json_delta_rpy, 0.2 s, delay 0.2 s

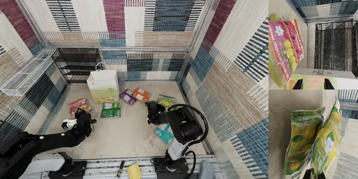R 370 -326 67, 66 -62 -44, 37 -23 90, 10. L 308 285 144, 83 52 -17, 20 0 98, 29. Camera -109 -69 807, 68 -3 -73, -4 -100 1

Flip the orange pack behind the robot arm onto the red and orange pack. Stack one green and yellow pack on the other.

{"right": {"position": {"x": 0.2, "y": -0.3, "z": 1.5}, "rotation": {"roll": 0.1, "pitch": -0.1, "yaw": 0.0}, "grip": 0.33}, "left": {"grip": 0.33}}
